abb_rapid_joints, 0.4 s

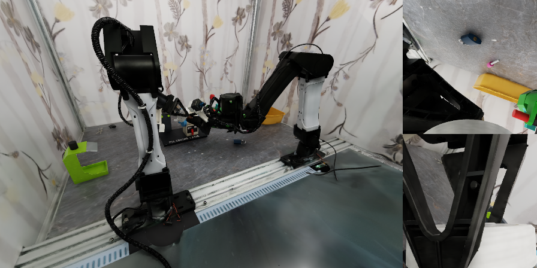R joints 68 103 44 53 29 -34, 251 108 165, 77 62 -11, 55 -58 60, 19. L joints -7 92 74 -73 55 -112, 258 137 187, -13 -79 -60, 94 9 -32, 63. Camera -328 326 430, 80 -37 -48, -42 -91 0
T_ROB_R: MoveAbsJ [68.0,103.4,43.5,53.4,29.4,-33.7], vmax, fine, tool0;
T_ROB_R: g_MoveTo 19.3;
T_ROB_L: MoveAbsJ [-6.9,92.1,73.7,-72.6,54.7,-112.2], vmax, fine, tool0;
T_ROB_L: g_MoveTo 63.3;

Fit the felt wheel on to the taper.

T_ROB_R: MoveAbsJ [68.0,103.4,43.5,52.8,29.7,-33.8], vmax, fine, tool0;
T_ROB_R: g_MoveTo 0.0;
T_ROB_L: MoveAbsJ [-7.0,92.7,73.6,-72.4,54.7,-115.0], vmax, fine, tool0;
T_ROB_L: g_MoveTo 22.7;
